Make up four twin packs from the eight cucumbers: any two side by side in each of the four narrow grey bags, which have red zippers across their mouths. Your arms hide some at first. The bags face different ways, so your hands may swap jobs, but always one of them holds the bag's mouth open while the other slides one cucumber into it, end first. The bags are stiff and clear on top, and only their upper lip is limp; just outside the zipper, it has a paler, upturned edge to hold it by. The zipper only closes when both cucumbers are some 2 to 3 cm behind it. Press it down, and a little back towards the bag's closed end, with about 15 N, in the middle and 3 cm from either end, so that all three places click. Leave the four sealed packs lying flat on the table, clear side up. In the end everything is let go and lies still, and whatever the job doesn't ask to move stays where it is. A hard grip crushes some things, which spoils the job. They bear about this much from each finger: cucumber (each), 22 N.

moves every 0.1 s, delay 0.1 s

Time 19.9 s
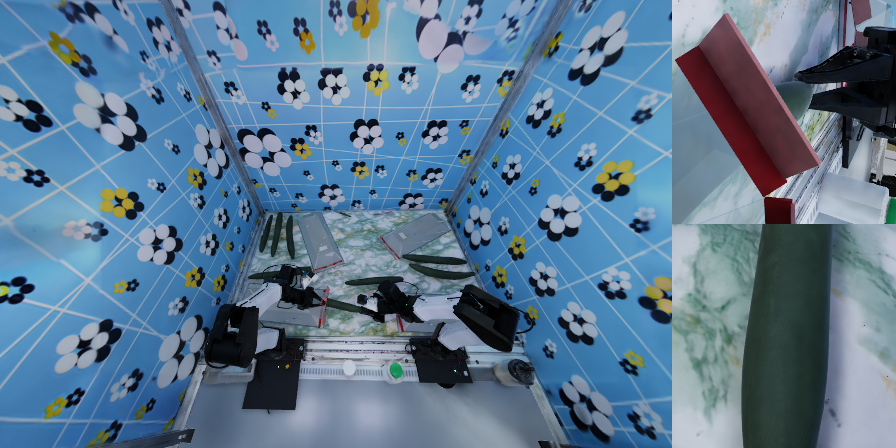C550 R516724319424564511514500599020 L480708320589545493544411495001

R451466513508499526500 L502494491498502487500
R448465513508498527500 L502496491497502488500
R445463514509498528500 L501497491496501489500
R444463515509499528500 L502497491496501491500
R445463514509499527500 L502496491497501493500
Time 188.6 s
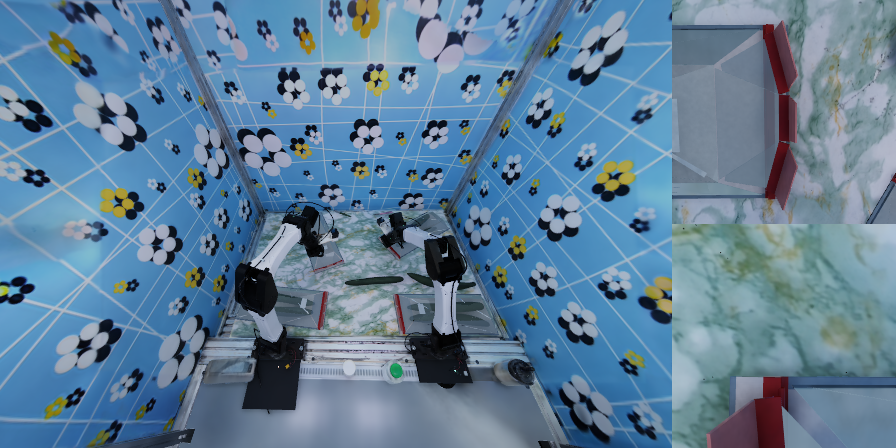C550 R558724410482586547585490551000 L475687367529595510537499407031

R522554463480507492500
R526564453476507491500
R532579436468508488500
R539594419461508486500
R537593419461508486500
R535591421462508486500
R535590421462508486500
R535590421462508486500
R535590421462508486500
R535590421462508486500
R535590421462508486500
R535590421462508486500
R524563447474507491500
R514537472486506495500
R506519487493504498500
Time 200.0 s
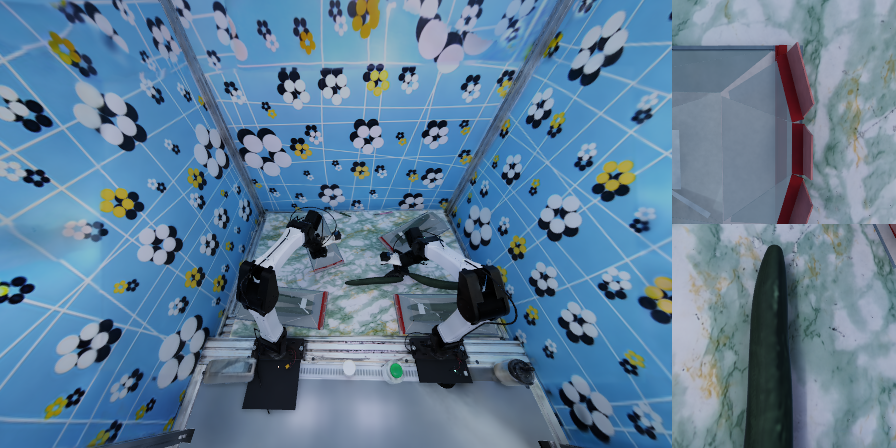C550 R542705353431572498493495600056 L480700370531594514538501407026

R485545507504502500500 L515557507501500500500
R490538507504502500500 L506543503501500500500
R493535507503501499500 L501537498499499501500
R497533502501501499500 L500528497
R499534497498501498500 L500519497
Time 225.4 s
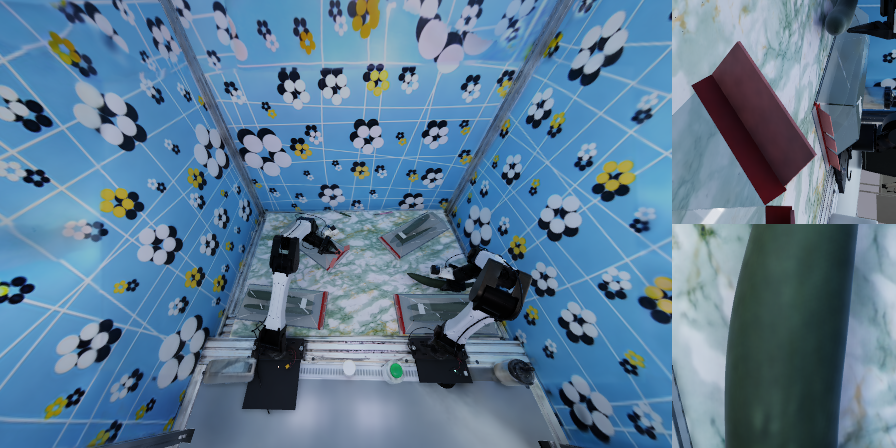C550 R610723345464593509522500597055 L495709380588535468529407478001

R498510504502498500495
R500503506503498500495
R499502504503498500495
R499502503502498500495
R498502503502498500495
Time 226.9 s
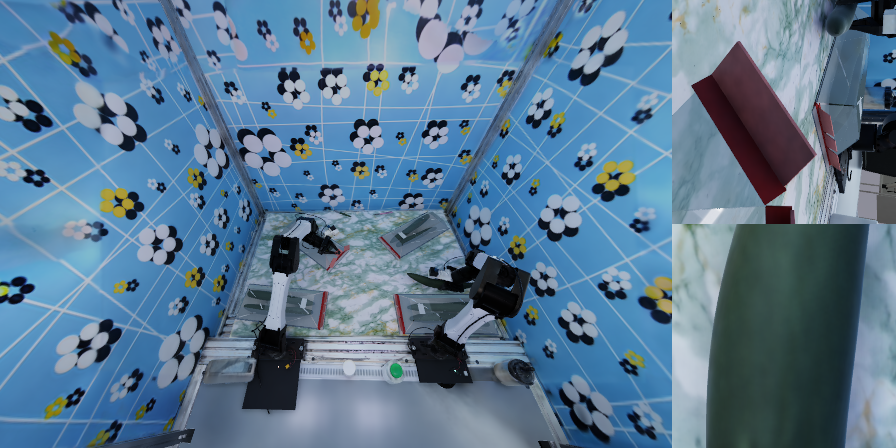C550 R608723344462592507521502598039 L495709380588535468529407478001

R495443493497500502500
R502441503503500498500
R505446507506500496500
R502464503504500497500
R500477500
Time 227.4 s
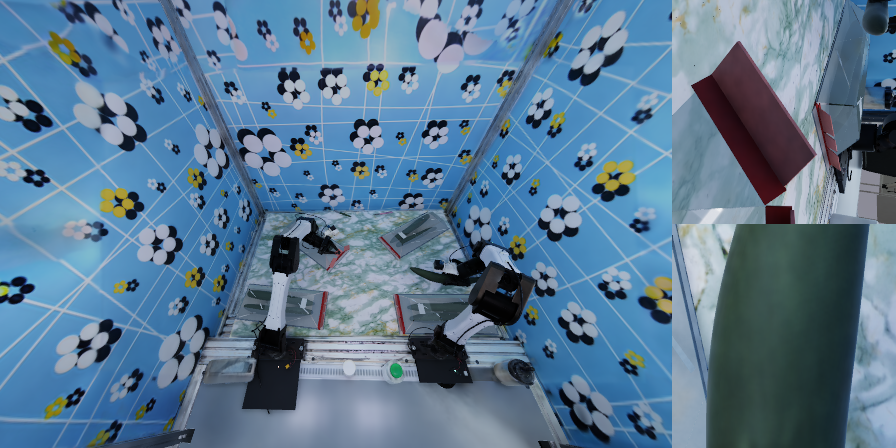C550 R610708346463592509521499598039 L495709380588535468529407478001

R499486498
R500487499
R501487501503500498500
R501488501503500498500
R502489502503500498500
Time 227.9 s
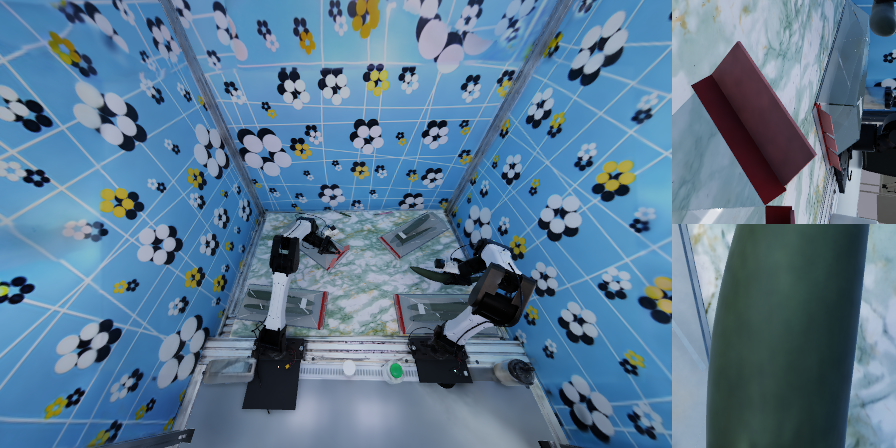C550 R609706345463592509521499598039 L495709380588535468529407478001

R502491502
R502496501
hold
hold
hold
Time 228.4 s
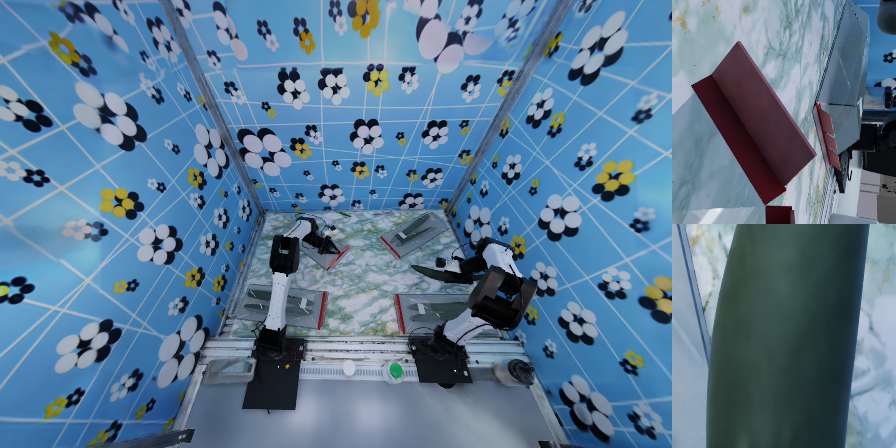C550 R609704346464593510521497598039 L495709380588535468529407478001

R485500504499510499500
R470500507499520499500
R444500507499525499500
R430501506500527500500
R423502507501528500500
R423503508502530500500
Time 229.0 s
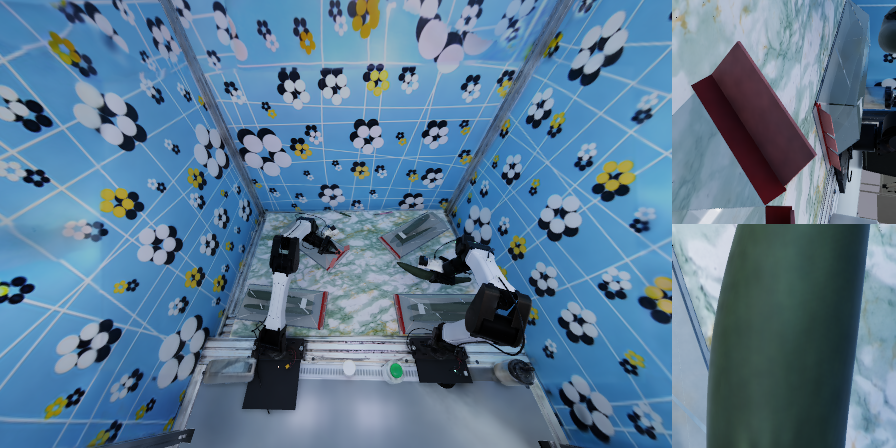C550 R586702345467593515534497594039 L495709380588535468529407478001

R423504510502531501500
R423505512502533502500
R422506513502534503500
R421506514503534504500
R420509514503529504500
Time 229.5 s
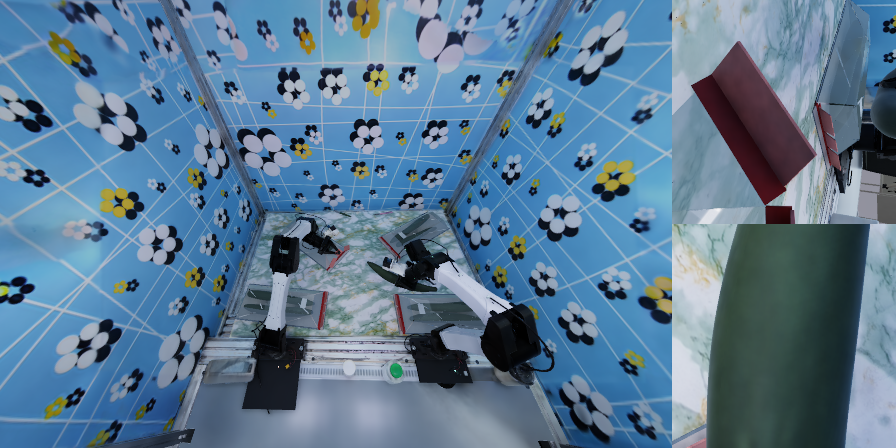C550 R548704339472594518553499585039 L495709380588535468529407478001

R418509517504524505500
R432515525507516506500
R446521530510510508500
R465529530508507506500
R475533529507505504500
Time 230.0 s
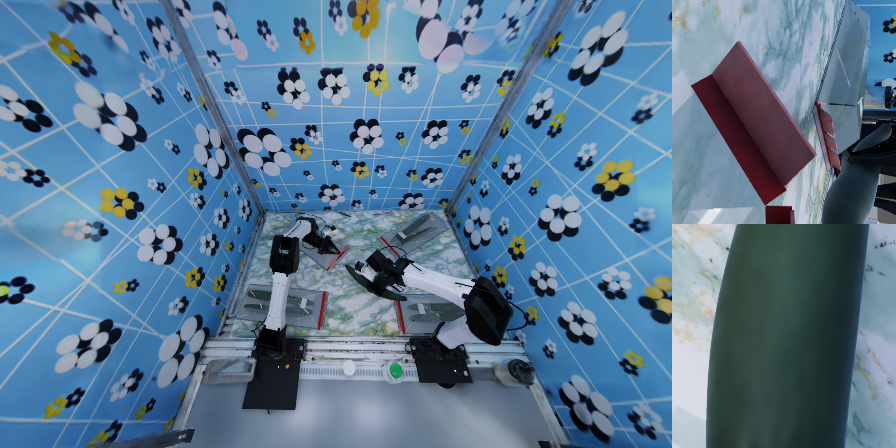C550 R528714341473594520561501579039 L495709380588535468529407478001

R476529528505504502500
R474522527504503501500
R467512533505503503500
R459502541508503505500
R456499546509503507500
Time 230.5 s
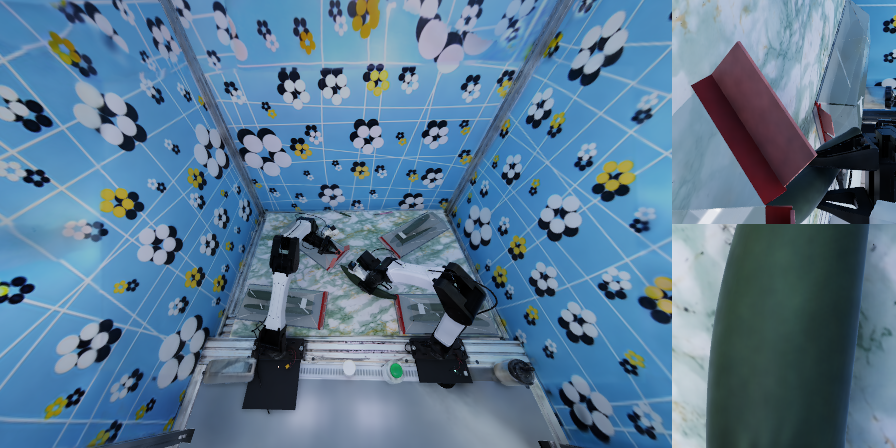C550 R519721348475595518561501579039 L495709380588535468529407478001

R458502546509502507500
R463506544508502507500
R466508542508502506500
R477507532507503505500
R485505522506502504500
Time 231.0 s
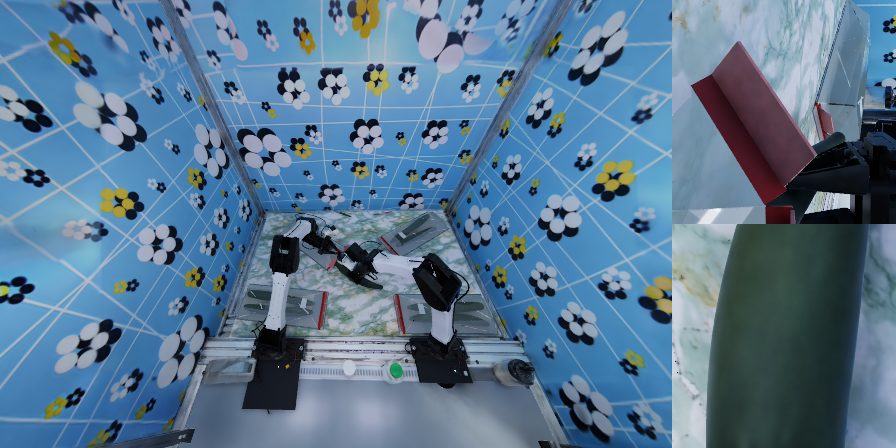C550 R509723359472594521561500579039 L495709380588535468529407478001

R491502515505502503516
R492502514505502503516
R492502514505502503510
R493503513505502502500
R493504512505502502500
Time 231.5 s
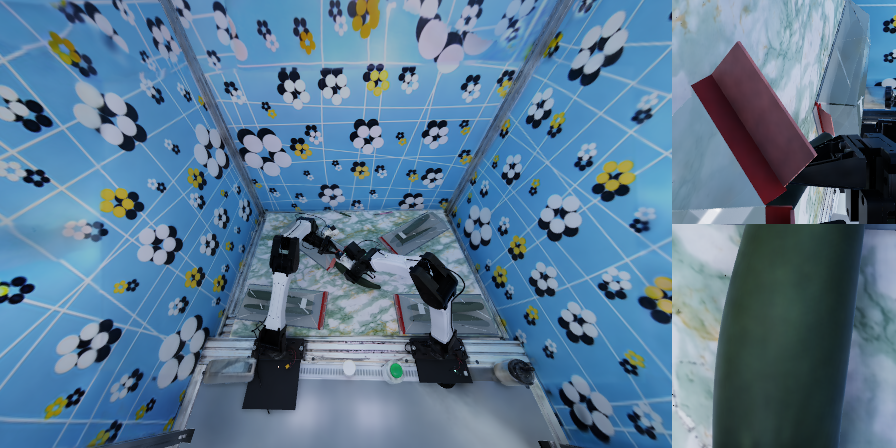C550 R508723359471593522561500579054 L495709380588535468529407478001

R494504511504502502500
R503493502505502504500
R512480492506501506500
R530468479510500511506
R543454472514499516506
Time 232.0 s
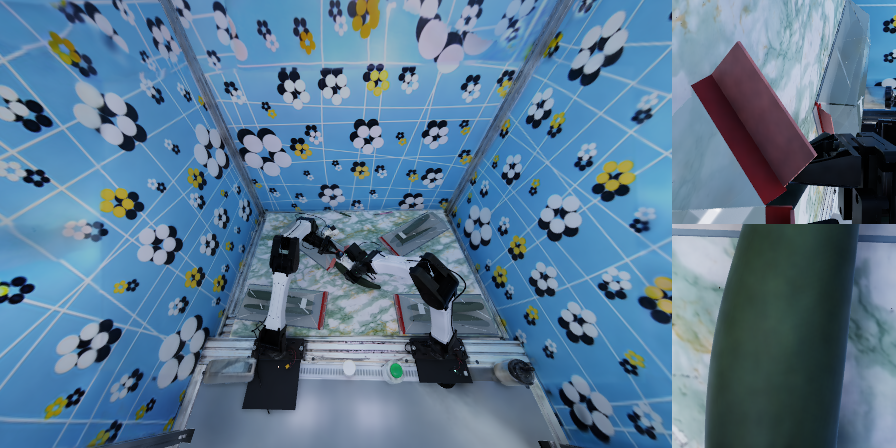C550 R511723357468591526562499579056 L495709380588535468529407478001

R554460469516497519500
R559472468516495520500
R563491462513494517500
R565502457510493514500
R554501466510497511500
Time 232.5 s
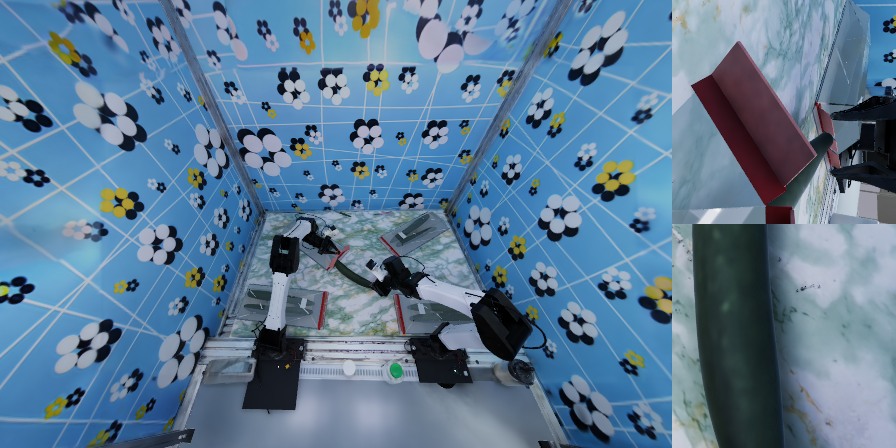C550 R541715343453578541565500576060 L495709380588535468529407478001

R545499476509500509500
R523499485506498505500
R509503488502496502500
R498506488499494501500
R497507489498495501500
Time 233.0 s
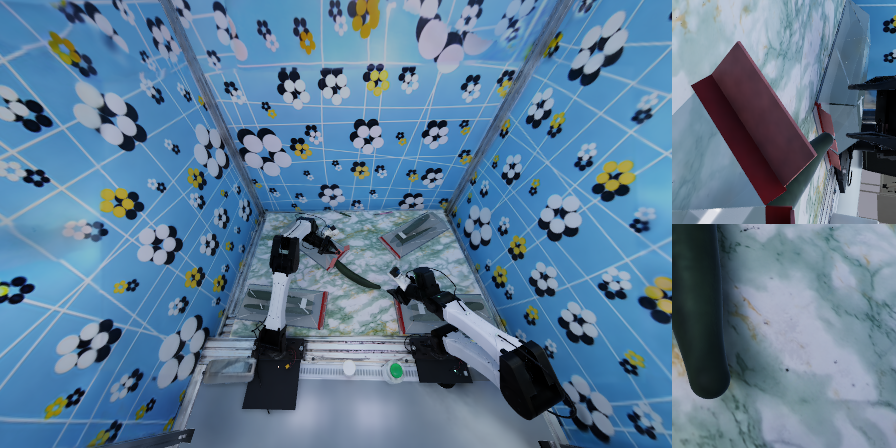C550 R553713340449570550568497573060 L495709380588535468529407478001

R498507489498496501500
R498507490498497500500
R499506492
R499502496
R499500498
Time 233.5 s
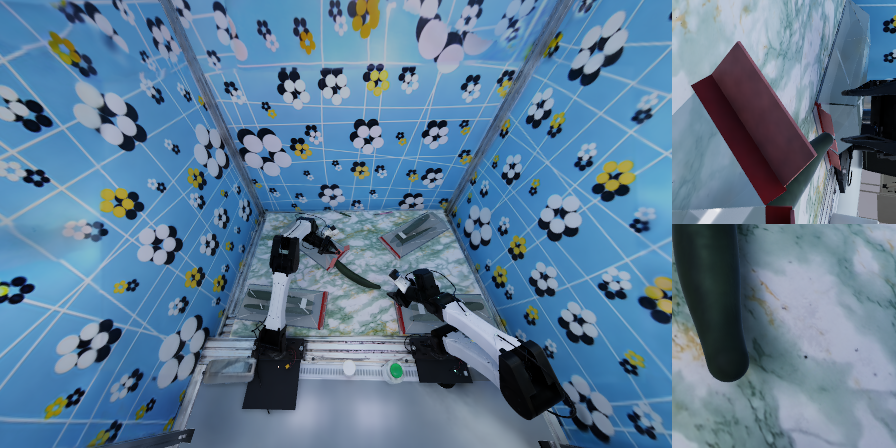C550 R553715337448571548566498575060 L495709380588535468529407478001

hold
hold
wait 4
R486498507502496501500
R471495515504491502500
R462496519505489503500
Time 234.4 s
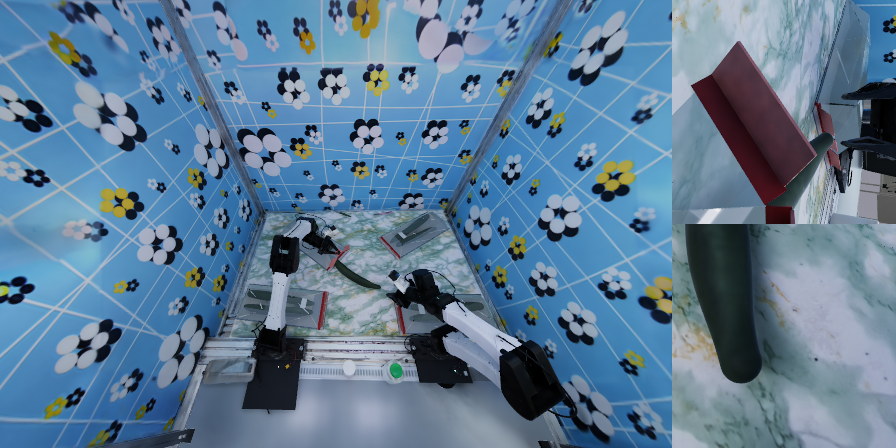C550 R548717336445572542560500580060 L495709380588535468529407478001

R461493524506490503500
R469490526508494504500
R476489526509498505500
R485498520506500504500
R489506514502500502500
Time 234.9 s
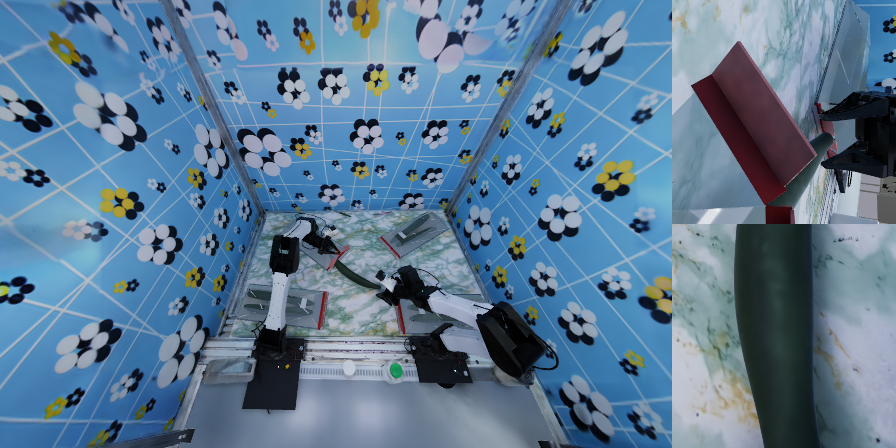C550 R540720340441572537553499585060 L495709380588535468529407478001

R493504512502501501495
R494499510502501502495
R495493510504502502495
R496493510503502502495
R497494508502502502495
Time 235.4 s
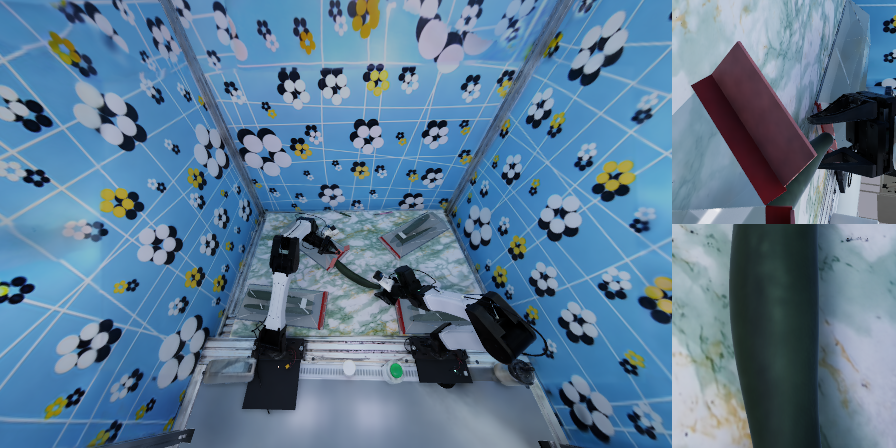C550 R539723340441572537552499585051 L495709380588535468529407478001

R498494509502502502495
R498495508502502501495
R499496507502502501495
R499497506501502501495
R500498504501501500495
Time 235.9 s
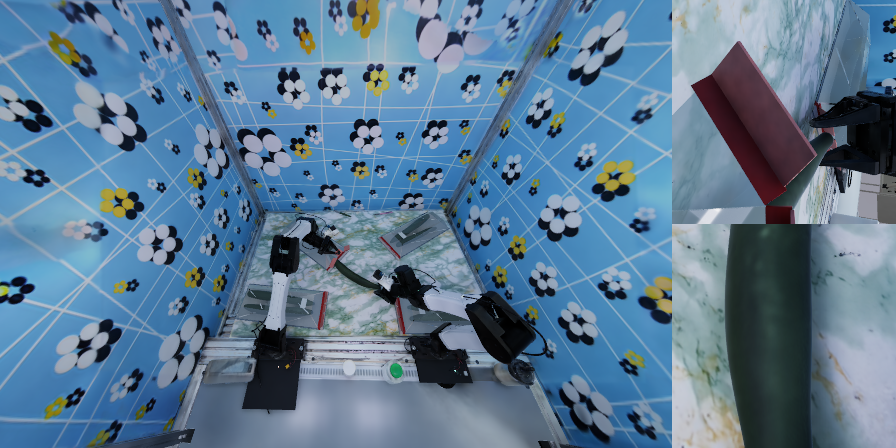C550 R538722342441571538553499585044 L495709380588535468529407478001

R500499502500501500495
R500499501500500500495
R501500500500500500495
R501500499500500500495
R500500499500499500495
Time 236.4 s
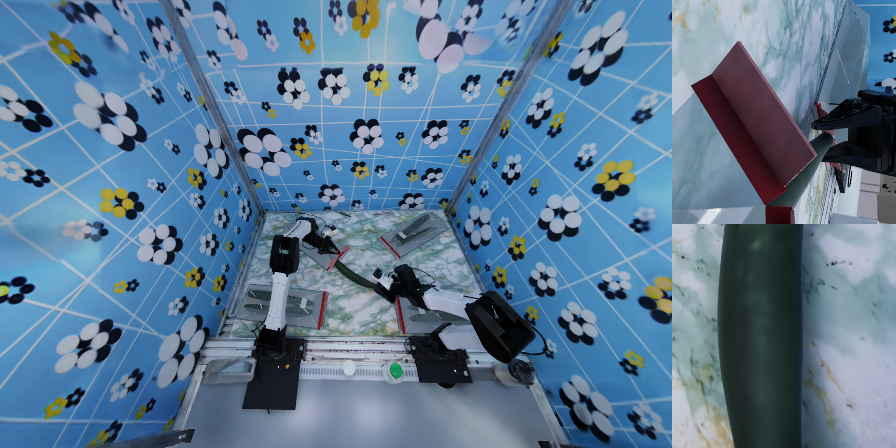C550 R538721342441570539554499584034 L495709380588535468529407478001

R500500499500499500495
R500500499500500500495
R500501499500499500495
R500501499500499500495
R500501499500500500495
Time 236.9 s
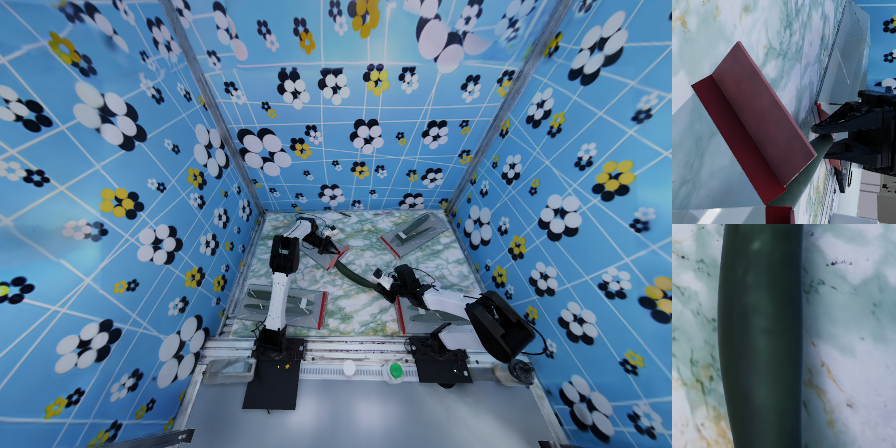C550 R538721342441570539554499584026 L495709380588535468529407478001

R500501499500500500495
R500501499500500500495
R500501499500500500495
R500501499500500500495
R500501499500500500495
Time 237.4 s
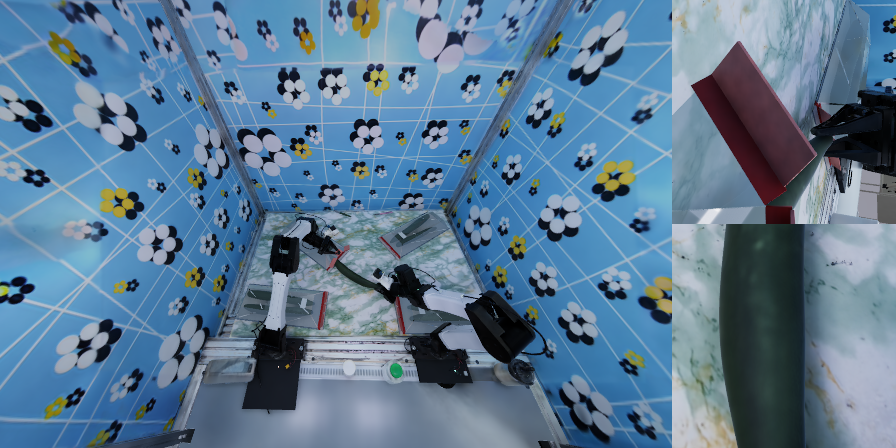C550 R538721342441570539554499584022 L495709380588535468529407478001

R488492513504501504507
R475484526509502509500
R465481534512503513500
R458477538514503516500
R458477538514504517500
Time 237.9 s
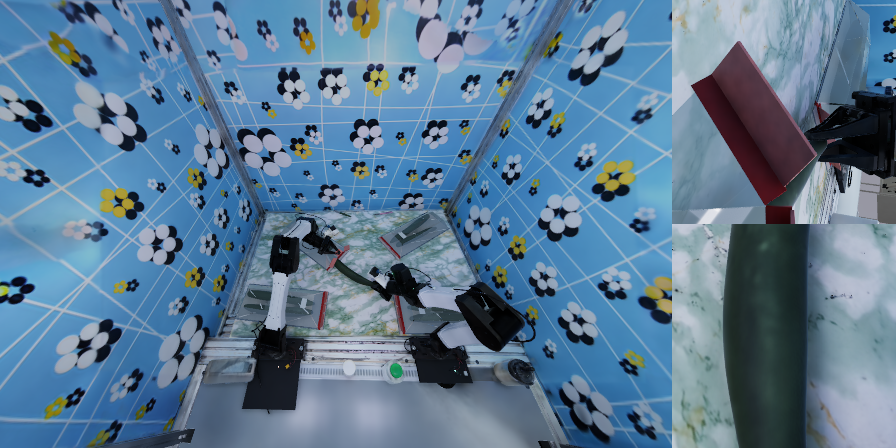C550 R531722347437565542554499584021 L495709380588535468529407478001

R459477537514504517500
R459477537514503517500
R460477536513503517500
R458476538514503518500
R456476539514503518500
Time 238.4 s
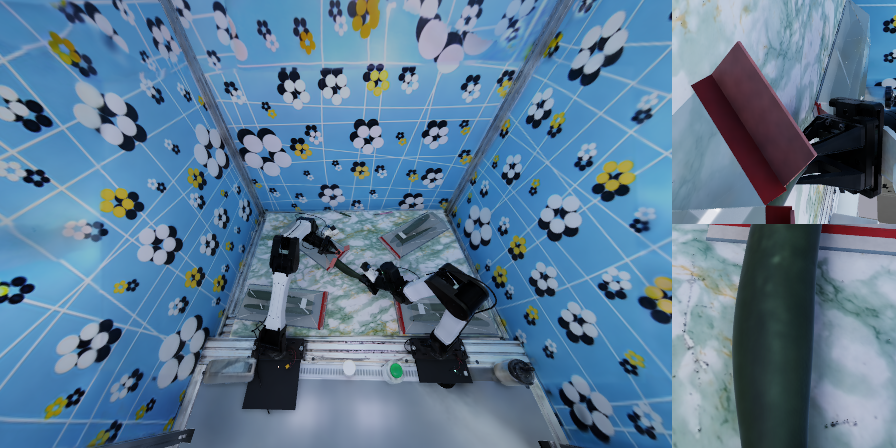C550 R517723358429551549556499583021 L495709380588535468529407478001

R455476541514503518500
R455477541513503517500
R455478541513503517500 L502499499
R455479541512504516500 L506498496
R459483539511504514500 L508498494
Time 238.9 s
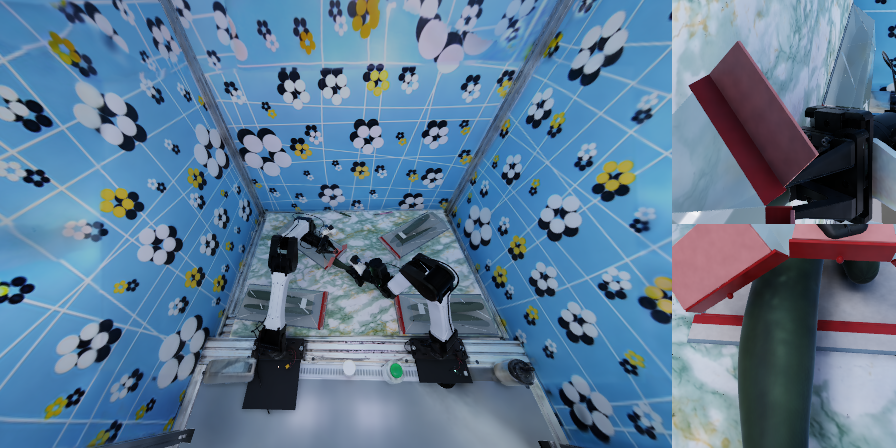C550 R500722371422534553556500583021 L494709381588536469530408477001

R465488534509504511500 L507497495
R469490530507503510500 L502498498
R470491528507502509500 L497498502
R471492526506502509500 L495499503
R472492525506502509500 L495499503
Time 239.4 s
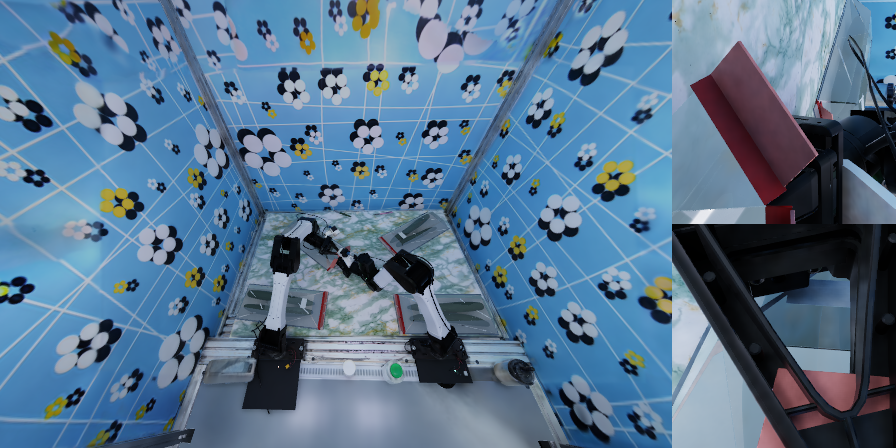C550 R488722382420523556557499582021 L496709379587535467529407477001

R473493523506502508500 L497499502
R472492522506501508500 L498500501
R480492516505502507500
R489491512504502505500 L502500498
R496490508503502504500 L506500495
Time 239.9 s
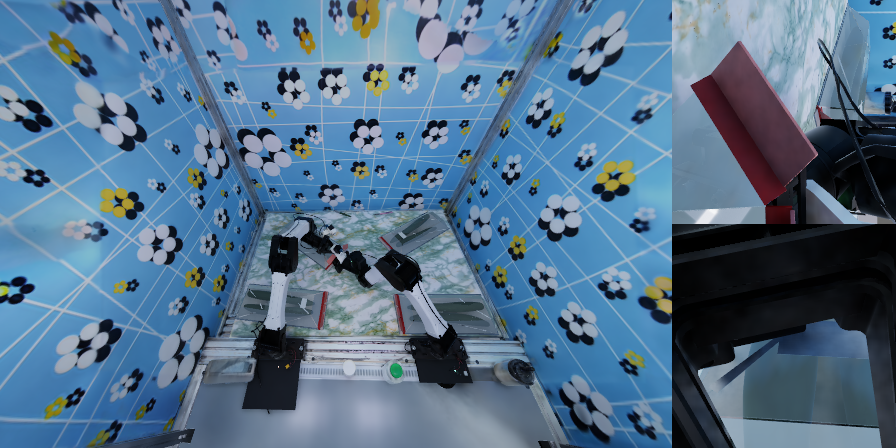C550 R481723386419518556557499582021 L493709381589535470529407478001

R497490508503503504500 L506500495
R497490508503502504500 L506500495
R497490508503503504500 L506500495
R497490507502502504500 L505500495
R497490507502502503500 L505500495
